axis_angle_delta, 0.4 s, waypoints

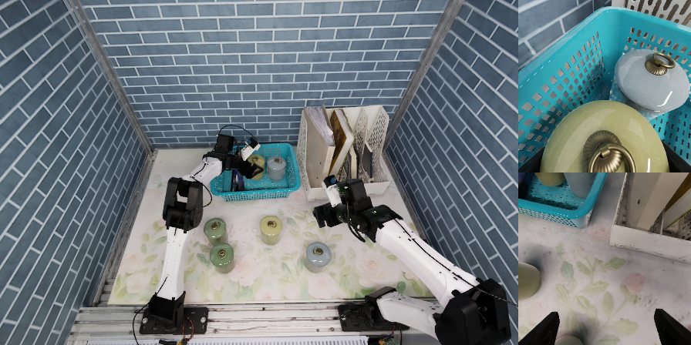R 301 -196 151, 59 21 -78, 34 -94 0, 89. L 575 53 79, 38 -72 -58, -85 -52 8, 81. Camera -125 29 883, 63 1 -78, -1 -100 -2

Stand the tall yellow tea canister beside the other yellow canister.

right position: 0.0 0.0 0.0; gripper: 9.0
left position: -1.6 1.0 9.4; rotation: -0.38 -0.92 -0.14 5.7; gripper: 6.6
